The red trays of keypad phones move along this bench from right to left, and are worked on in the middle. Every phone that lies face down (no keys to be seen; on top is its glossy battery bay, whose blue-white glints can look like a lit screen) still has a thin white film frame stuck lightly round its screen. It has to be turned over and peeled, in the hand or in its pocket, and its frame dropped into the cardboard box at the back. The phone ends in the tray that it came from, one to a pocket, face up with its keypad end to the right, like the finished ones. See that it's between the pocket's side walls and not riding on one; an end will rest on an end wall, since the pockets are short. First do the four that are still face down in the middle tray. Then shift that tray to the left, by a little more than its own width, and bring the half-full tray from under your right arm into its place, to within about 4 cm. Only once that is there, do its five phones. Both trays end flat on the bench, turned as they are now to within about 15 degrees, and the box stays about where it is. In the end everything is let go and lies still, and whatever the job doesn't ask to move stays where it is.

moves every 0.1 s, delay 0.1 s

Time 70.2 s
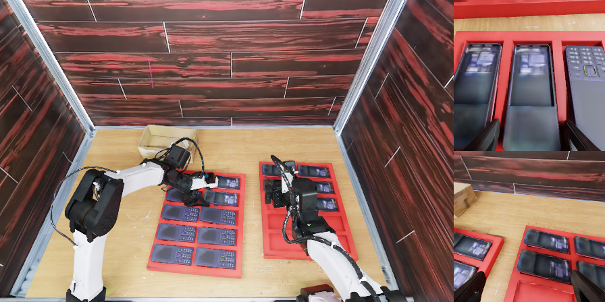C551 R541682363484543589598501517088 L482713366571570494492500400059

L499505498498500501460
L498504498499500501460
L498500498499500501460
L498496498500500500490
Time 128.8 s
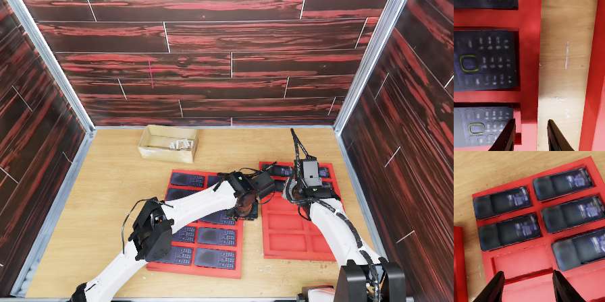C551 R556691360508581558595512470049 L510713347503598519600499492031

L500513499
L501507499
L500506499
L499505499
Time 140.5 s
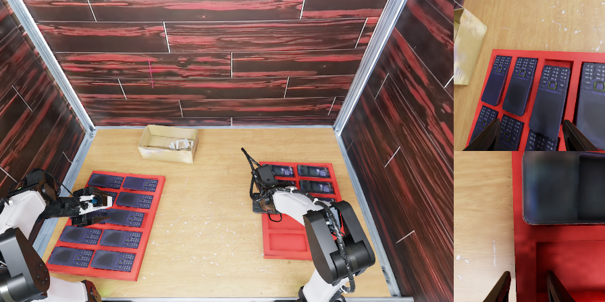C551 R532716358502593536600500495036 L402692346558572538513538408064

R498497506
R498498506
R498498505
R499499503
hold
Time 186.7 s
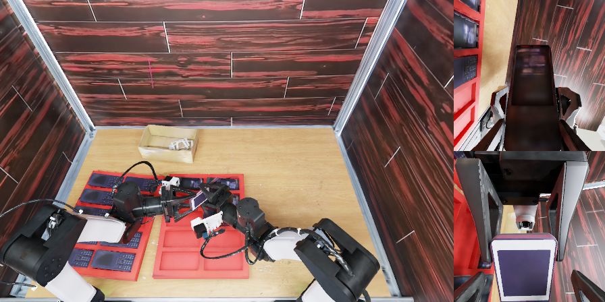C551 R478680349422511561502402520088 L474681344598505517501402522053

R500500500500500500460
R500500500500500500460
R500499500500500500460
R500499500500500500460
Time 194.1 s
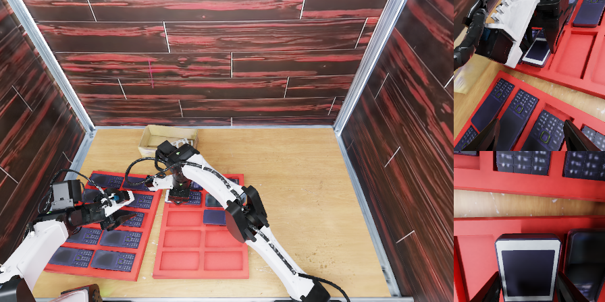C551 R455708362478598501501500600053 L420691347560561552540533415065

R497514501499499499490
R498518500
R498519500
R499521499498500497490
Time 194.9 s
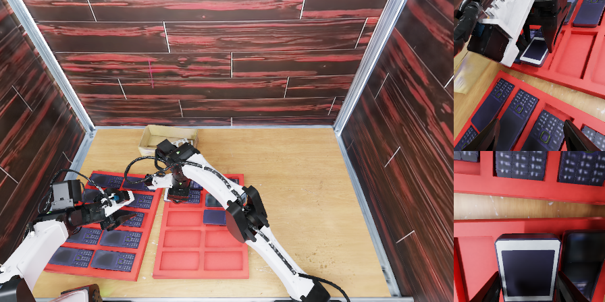C551 R454707363476597502501498600053 L420691347560561552540533415065

R501524497497499496490
R501518498498500497490
R500506499
hold
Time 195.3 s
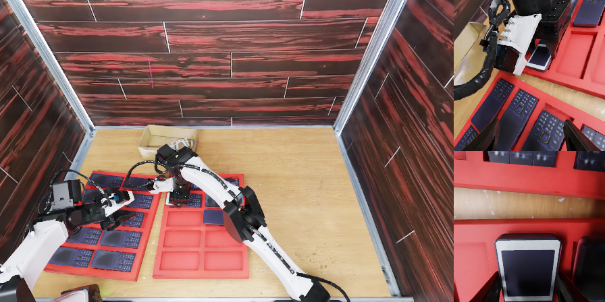C551 R454713362480598499501502600053 L420691347560561552540533415065

R499497501
R499497501
R499497501
R500496501
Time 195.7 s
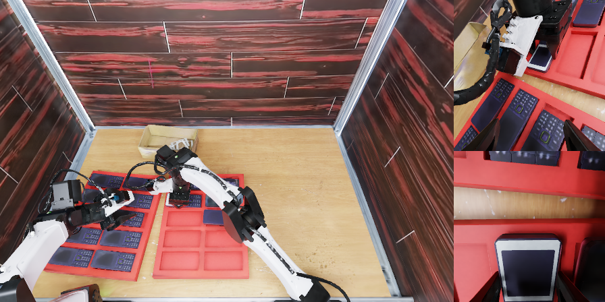C551 R454714362481598499501501600053 L420691347560561552540533415065

R500497501
R499497501
R499497501
R500497501
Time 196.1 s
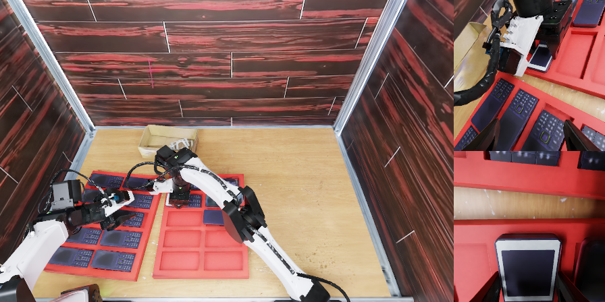C551 R454714362481598499501501600053 L420691347560561552540533415065

R499497501500500501514
R500497501500500501510
R499490501501500502509
R499484500
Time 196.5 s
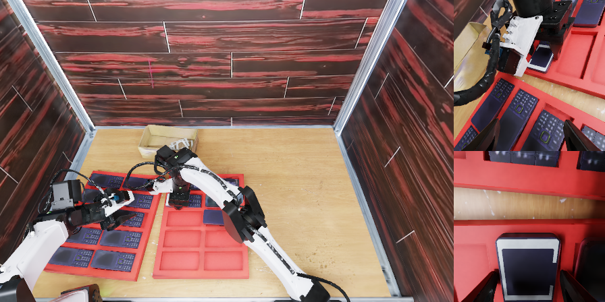C551 R454714362480598500501501600064 L420691347560561552540533415065

R499475500502500503500
R500466500504500505500
R503475497502500503500
R503480497
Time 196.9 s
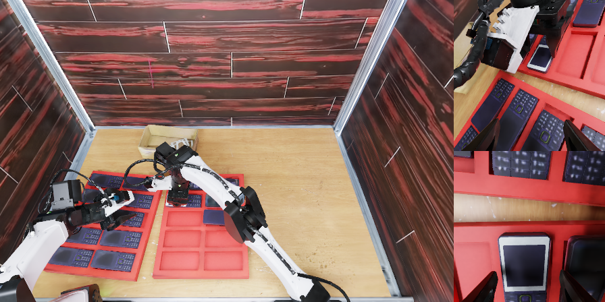C551 R453709363478598502501498600064 L420691347560561552540533415065

R503486500499508501500
R507494499496515499500
R513495498493535498500
R517496497490551497500
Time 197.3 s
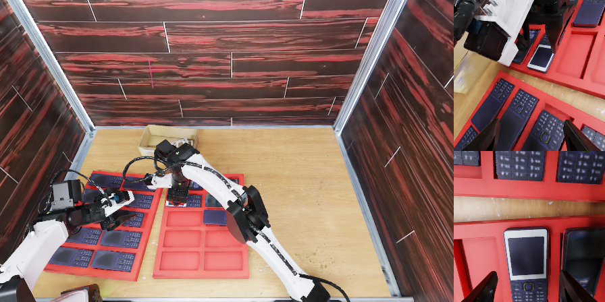C551 R454706362477597502509499600064 L420691347560561552540533415065

R516494499490565498500
R511490504492573500500
R507490505494578502500
R505492505494580503500
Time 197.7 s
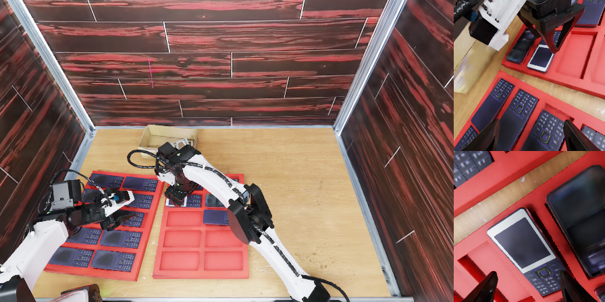C551 R458707360482598503562509578064 L420691347560561552540533415065

R503497505496573503500
R501500505497565503500
R500503503498547501466
R501504503500532500466
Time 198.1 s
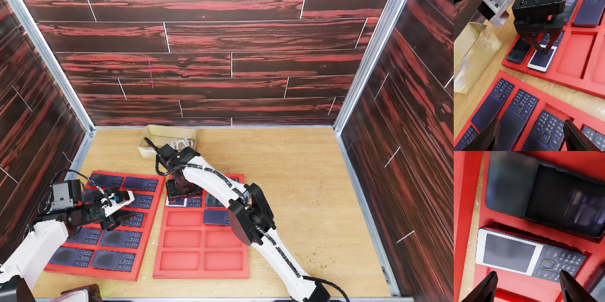C551 R459708361485599508597513522056 L420691347560561552540533415065

R502502504501518499483
R503502504502510499500
R503501503502506498500
R503501502502504498500
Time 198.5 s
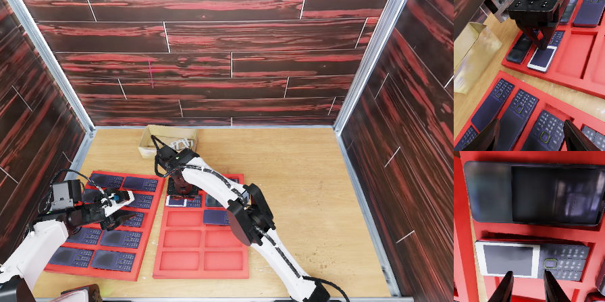C551 R458708361485599509599514503030 L420691347560561552540533415065

R503498503502502498500
R503498503502502498500
R503498502502501498500
R502498501
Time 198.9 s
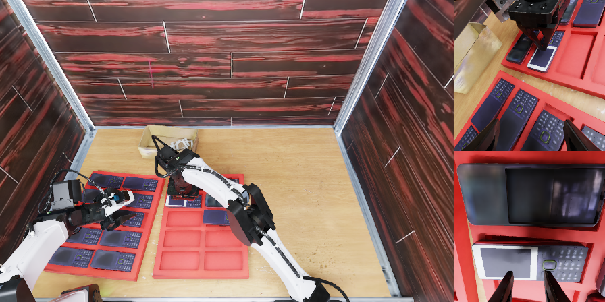C551 R459709362486599510599514500030 L420691347560561552540533415065

hold
hold
hold
hold
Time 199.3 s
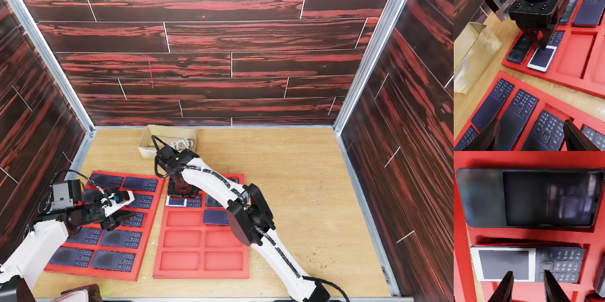C551 R459709362488599511599512500030 L420691347560561552540533415065

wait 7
R501499500
R501502500500500500500
R501506500499500499500
R502511499498500498500
R502515499497500497500
R502517500497500497500
R502519500497500497500
R503523499497500496500
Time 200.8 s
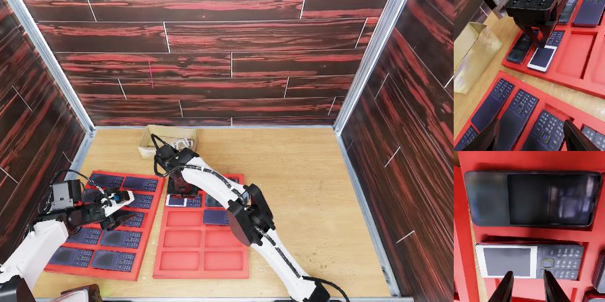C551 R459707362487598512599513500030 L420691347560561552540533415065

R503524498496500496500
R503524498496500496500
R503524498496500496500
R503524498496500496500
R503524498496500496500
R503521498497500497470
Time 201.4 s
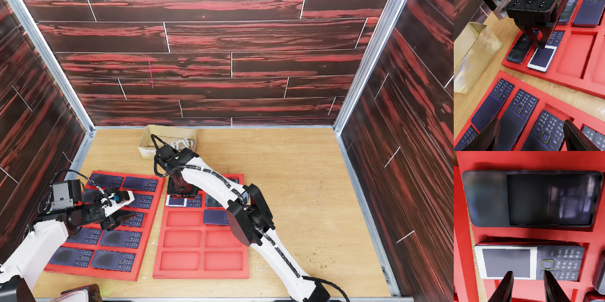C551 R459709362488599511599512500030 L420691347560561552540533415065

R502513499498500498470
R501505500499500499488
R501504500
R501504500
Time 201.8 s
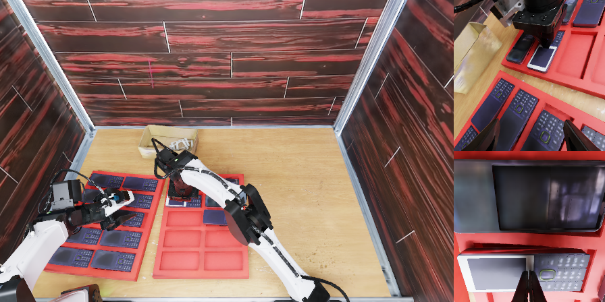C551 R459712362490599509599510500000 L420691347560561552540533415065

R501503500
R500503500
R501503500
R500499499500500501500
R499495498
R497486497502499502500
R496478497503499504500
R495471496504499505500
R494465496505499506500
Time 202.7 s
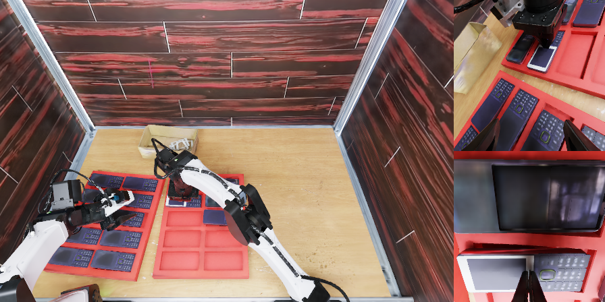C551 R459712362490599509600510500000 L420691347560561552540533415065

R494458496506498507500
R494452496507498508500
R494436498510499511500
R495423500512499513500
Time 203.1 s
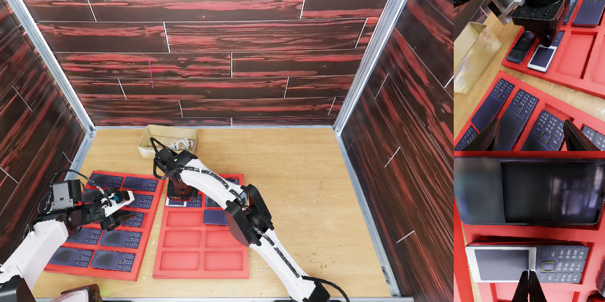C551 R459709361489599510599511501000 L420691347560561552540533415065

R494412505517496517500
R494406509521493520500
R494409528531487523500
R492414548540483525500
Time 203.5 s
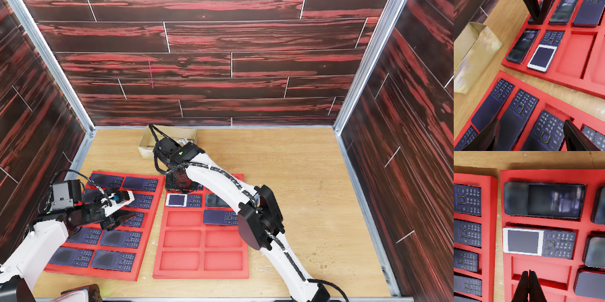C551 R458691361477595521597523506000 L420691347560561552540533415065

R489431572549481522500
R487441591555481520500
R484450598560482515500
R483450598564483511500
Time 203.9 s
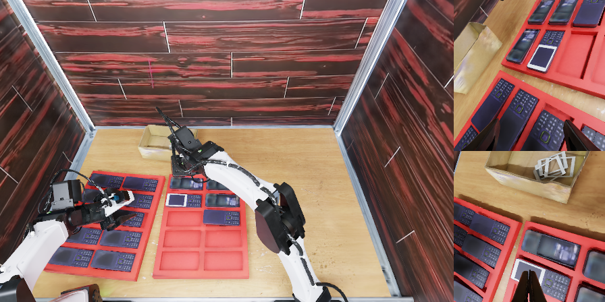C551 R458682379457578546590531532000 L420691347560561552540533415065

R481450598564486509500
R483455597562491506500
R487458591553496507500
R490450586546500509500
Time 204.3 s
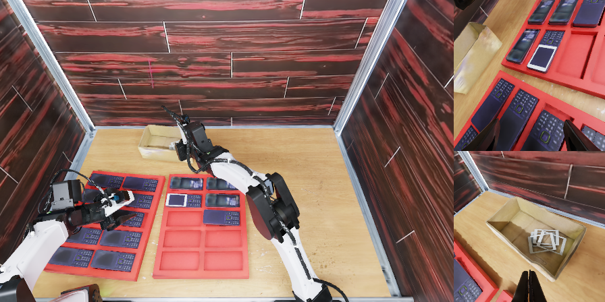C551 R455684408447547571583513554000 L420691347560561552540533415065

R493443565536501511500
R496444545528502511500
R499464522517501507500
R498483510510500504500
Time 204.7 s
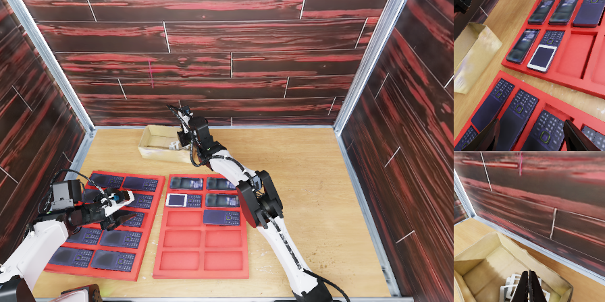C551 R453682429446523581584503555000 L420691347560561552540533415065

R500498504505500501500
R500504503504500500500
R500498502504500501500
R501492502505500502500
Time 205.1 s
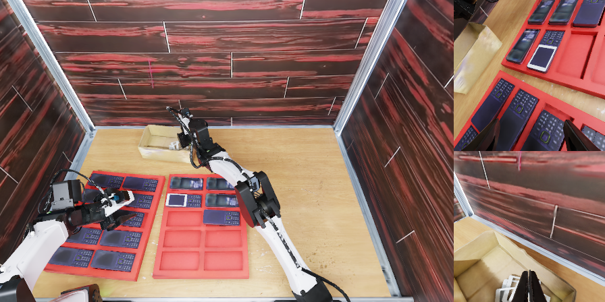C551 R452687431446524581584502555000 L420691347560561552540533415065

R500485502506500502500
R500482502506500503500
R500481502506500503500
R500480502506500503500
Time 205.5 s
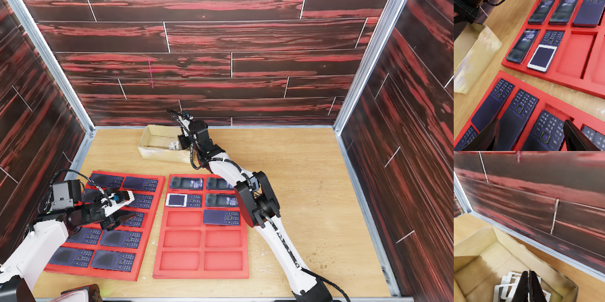C551 R452689430447526581584502555000 L420691347560561552540533415065

R500480502506500503500
R500480502506500503500
R500482502506500503500
R501485501505500502500
R501488501503500501500
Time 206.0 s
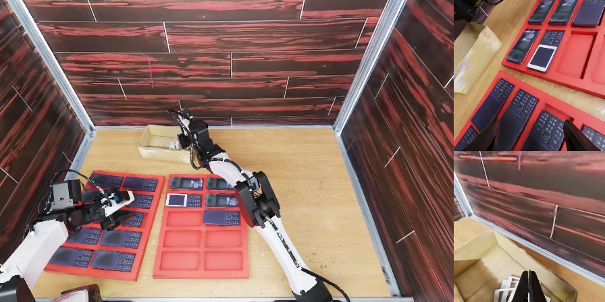C551 R452687431446522581583501555000 L420691347560561552540533415065

R501491500
R501491500
R501491500
R501491500
R501492500
R501492500
R501492500
R501492500
R501492500
R501492500
R501493500
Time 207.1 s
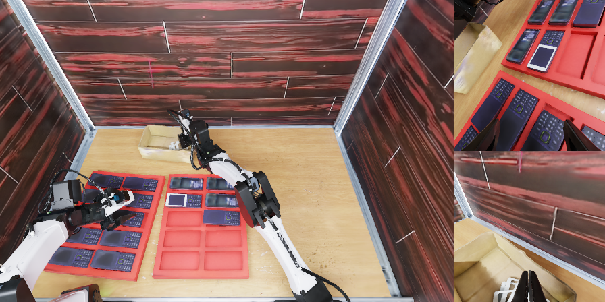C551 R452686431446521582583501555000 L420691347560561552540533415065

R500495500
R500498500
hold
hold
